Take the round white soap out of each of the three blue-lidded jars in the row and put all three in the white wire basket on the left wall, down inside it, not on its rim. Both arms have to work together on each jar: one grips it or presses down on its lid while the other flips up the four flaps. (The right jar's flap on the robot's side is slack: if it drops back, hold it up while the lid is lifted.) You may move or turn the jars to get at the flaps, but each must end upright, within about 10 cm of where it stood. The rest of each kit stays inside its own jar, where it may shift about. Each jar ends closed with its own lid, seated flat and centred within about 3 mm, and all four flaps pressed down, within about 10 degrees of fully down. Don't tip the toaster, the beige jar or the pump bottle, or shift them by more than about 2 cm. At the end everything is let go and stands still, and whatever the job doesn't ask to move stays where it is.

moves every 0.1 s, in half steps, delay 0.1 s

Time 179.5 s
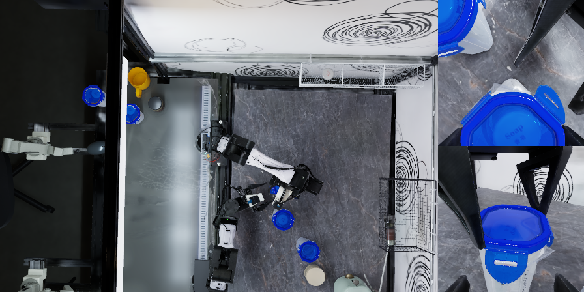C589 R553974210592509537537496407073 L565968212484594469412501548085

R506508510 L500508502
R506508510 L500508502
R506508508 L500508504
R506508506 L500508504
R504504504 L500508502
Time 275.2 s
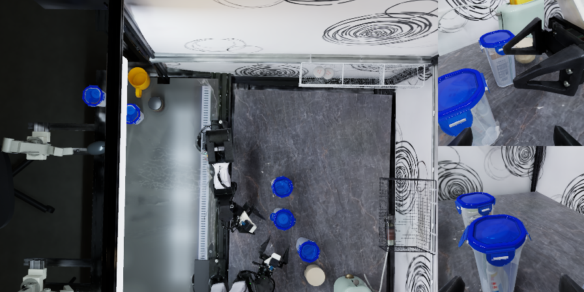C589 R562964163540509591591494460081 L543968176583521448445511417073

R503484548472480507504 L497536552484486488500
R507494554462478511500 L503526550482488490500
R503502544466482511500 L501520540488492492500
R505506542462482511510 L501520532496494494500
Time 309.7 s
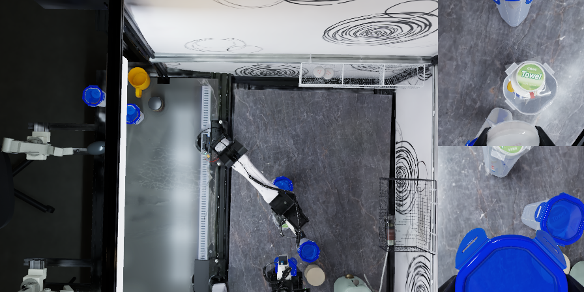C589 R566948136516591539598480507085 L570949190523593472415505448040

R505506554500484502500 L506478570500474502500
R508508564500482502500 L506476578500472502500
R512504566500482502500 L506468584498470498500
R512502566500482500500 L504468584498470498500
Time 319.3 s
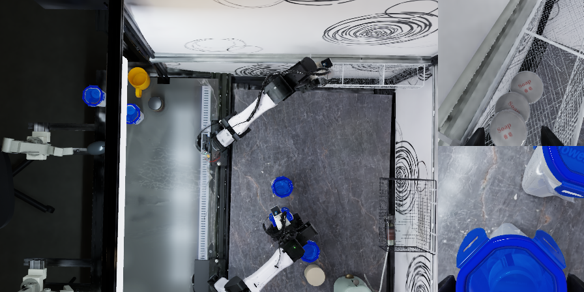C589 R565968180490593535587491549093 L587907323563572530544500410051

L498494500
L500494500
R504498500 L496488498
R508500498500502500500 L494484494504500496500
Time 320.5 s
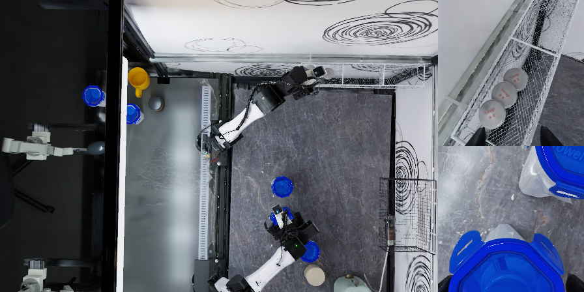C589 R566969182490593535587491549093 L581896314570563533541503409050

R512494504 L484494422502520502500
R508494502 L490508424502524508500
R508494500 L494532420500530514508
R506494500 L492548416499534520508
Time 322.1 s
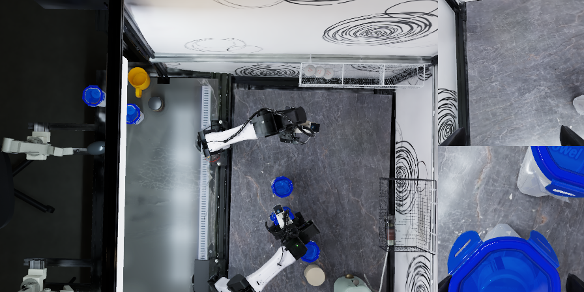C589 R567969182490593535587491549093 L575921274557582497486506401086

R488476498504498496500 L490554436500534514506
R488470498506498494500 L488558436500534514500
R490464498506498492500 L488558436500536514500
R490462498508498492500 L488556438500534514500
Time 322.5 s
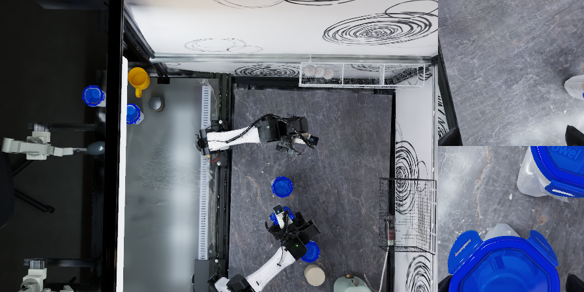C589 R567969182490593535587491549093 L573931264548587489470505405094

R490458498508498490500 L488558438500534514500
R490458500508498490500 L486558438500534514500
R490460500508498492500 L487548448500528512500
R492462498506504494500 L487542454500526510500
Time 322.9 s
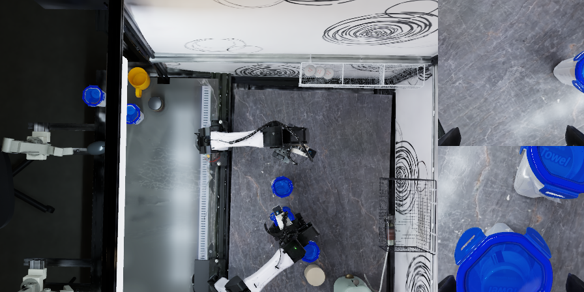C589 R567965182493593537586487549093 L572941255538591483454502411094

R492464496504508494500 L489536460500522508500
R492464496502508496500 L489530466500520508500
R490466492498518498500 L489520474500516506500
R490472490492528504500 L491516480500512506500
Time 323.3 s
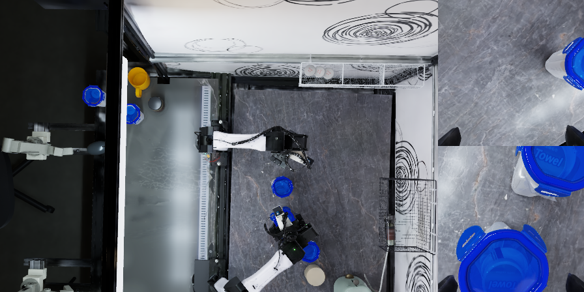C589 R567963181495593537588486545093 L570946250532592480445502417094

R488478484486538506500 L492512484500508506500
R486480484484544508500 L492510488498506506500
R484488484482548508500 L494508492498504506500
R484492484480550509500 L494508494500504506500
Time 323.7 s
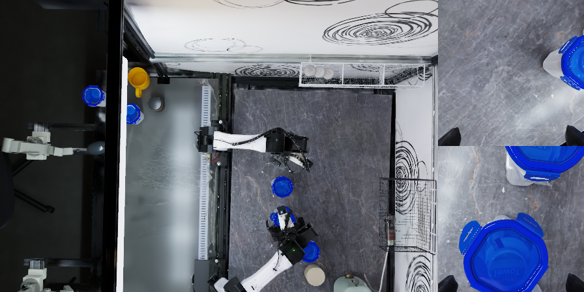C589 R567962179498595532595492530093 L570947249532593480443502418094

R486494484480552507500 L492508492498506506500
R488496484480552505500 L492508492498504506500
R490504484480554505500 L492508494498504506500
R492506484478554505500 L492506494498502506500
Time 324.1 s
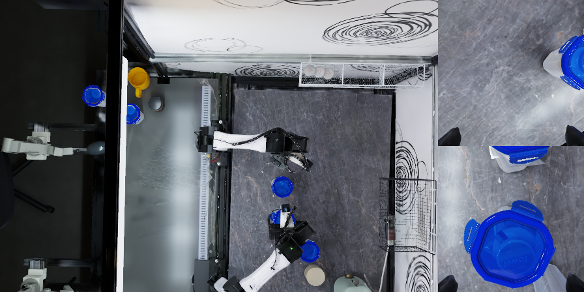C589 R566961177502597523600496507093 L570947249532593480442502418094

R492510486478552503500 L494506494498502506500
R492512488480550501500 L494506494
R490510490482540500500 L496502496
R492506492486532500500
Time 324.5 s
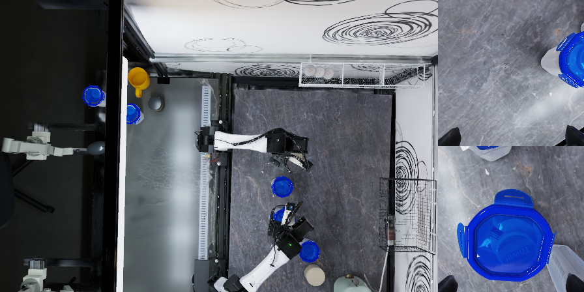C589 R566962176506599513598497483093 L570948248529593479442500419094

R494504494490520500500
R494502496494512500500
R492500500496506498500
R492500502
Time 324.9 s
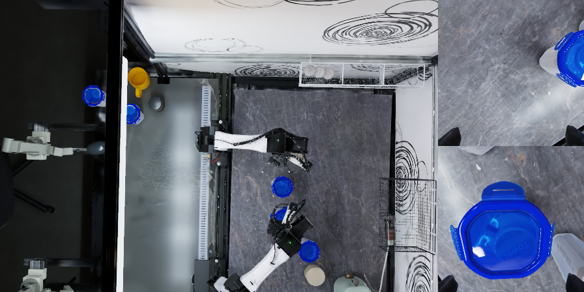C589 R566963174506599508596496472093 L569948248529593478441499419094

R492500504
R492500504
R494500502
R496500500
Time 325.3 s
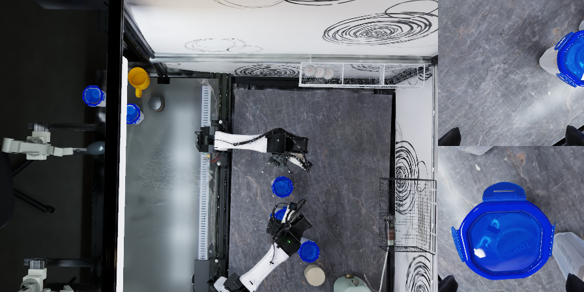C589 R565963175507599507596495472093 L569948248529593478441499419094

hold
hold
R496504502
R496506504500498502500
R496510506498496502500
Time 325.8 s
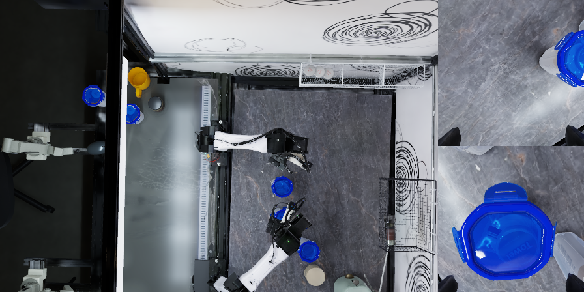C589 R565963175507599507596495472093 L569948248529593478441499419094

R496514506
R496512506
R498512504
R500512502
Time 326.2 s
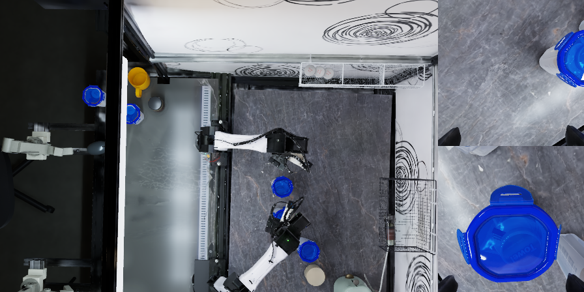C589 R564963176507600507596495473093 L569948248529593478441499419094

R500510500
R500510500
R500510500
R500508500
R500506500
R500504498
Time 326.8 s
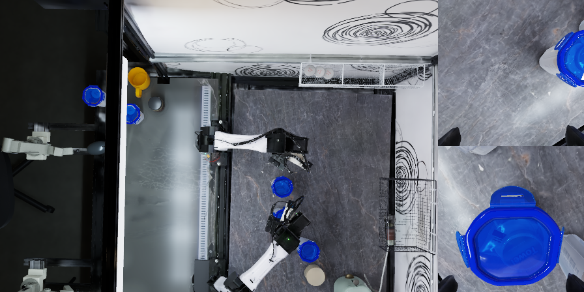C589 R564964176506600506596496473093 L569948248529593478441499419094

hold
hold
hold
hold
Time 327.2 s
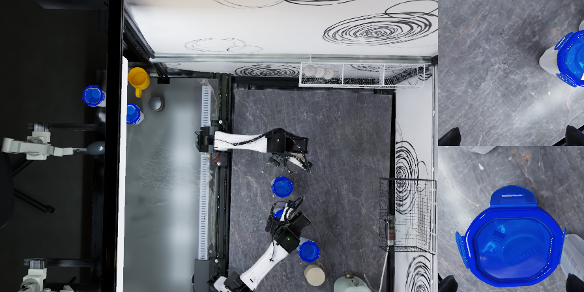C589 R564965176506600506596496473093 L569948248529593478441499419094

hold
R502502500
R502504502500500502500
R506510500498500504500
R508514500
R508514500498502504500
R506508504
R506506504500502502500
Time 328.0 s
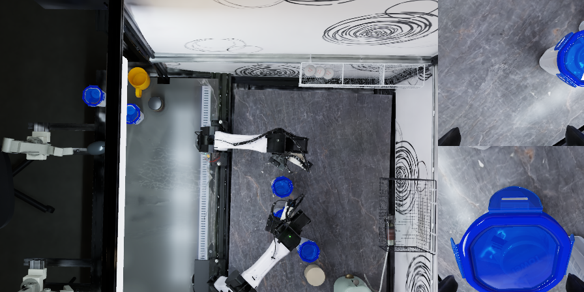C589 R564967176504600504596497474093 L569948248529593478441499419094

R506508504
R506510504500502502500
R506510504498502502500
R506514504
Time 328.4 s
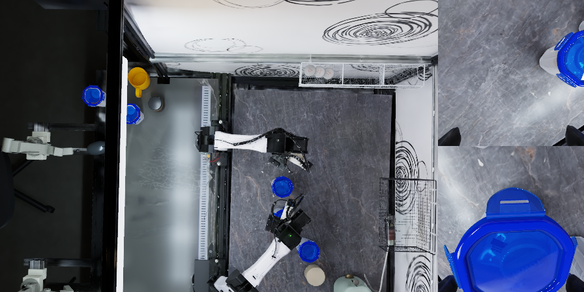C589 R564968176503600503596498474093 L569948248529593478441499419094

R506518504498502504500
R506522504498502506500
R504526504496502506500
R504528504496502508500
